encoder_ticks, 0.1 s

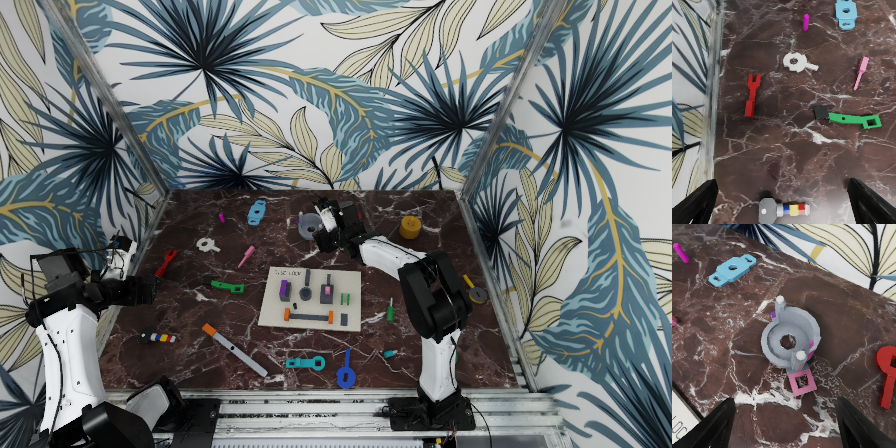R joints 27 112 75 -2 -5 -6, 473 -46 110, 64 44 -63, 57 -82 1, 74. L joints 34 58 55 -51 22 31, 256 397 199, 64 -2 -76, -7 -100 -3, 92. Camera -113 -65 890, 62 -1 -79, -1 -100 1
2354,3319,2900,2029,1992,1974,74,2434,2709,2668,1467,2304,2399,92

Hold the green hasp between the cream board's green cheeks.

2389,3365,2978,1969,1974,1947,69,2468,2680,2712,1349,2349,2441,92
